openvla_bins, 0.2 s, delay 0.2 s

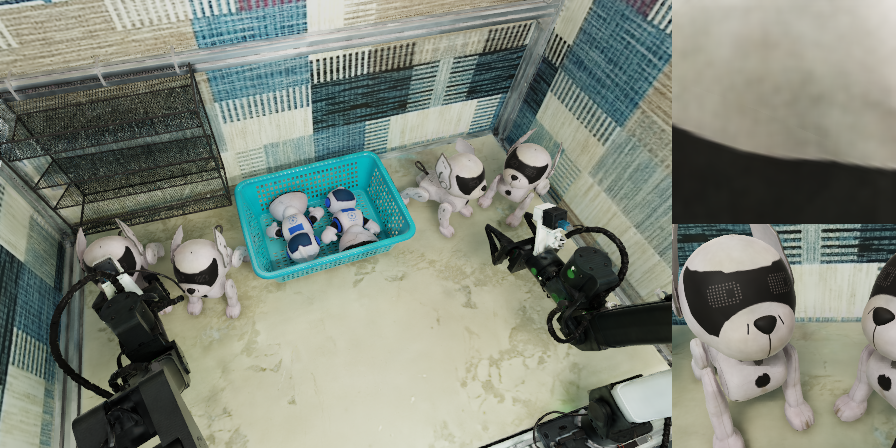R 353 0 837, -35 -71 60, 94 -25 25, 92. L -398 107 781, -56 -51 65, 81 -48 32, 66. Camera 823, 1 -57 -82

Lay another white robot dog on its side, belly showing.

128 128 128 128 128 128 255 127 128 128 128 129 127 71
